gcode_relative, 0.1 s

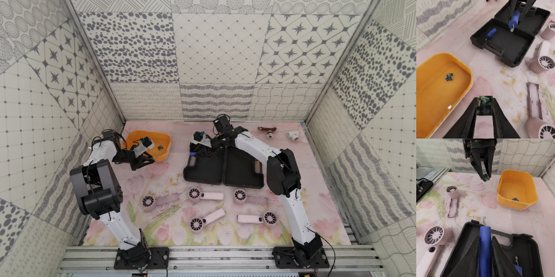R 406 105 137, -10 84 -53, 99 12 0, 18. L 379 322 126, 33 -65 -69, -89 -46 1, 26. Camera -120 62 886, 64 -1 -77, -1 -100 1

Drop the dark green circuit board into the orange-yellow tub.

T1 G91 G1 X9.7 Y-9.7 Z-0.9 A-0.7 B-0.1 C-1.8 S5.1
T2 G91 G1 X13.0 Y2.5 Z-0.1 A0.5 B0.3 C0.2 S11.7
